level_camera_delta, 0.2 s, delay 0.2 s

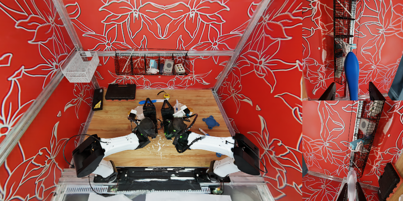R 83 535 438, -6 -14 99, 14 98 15, 14. L -15 548 448, -11 -13 99, -8 -99 -14, 49. Camera 873, 0 76 65, 100 0 0

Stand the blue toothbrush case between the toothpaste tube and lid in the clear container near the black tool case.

R451489541501484463496 L451498440502500495501
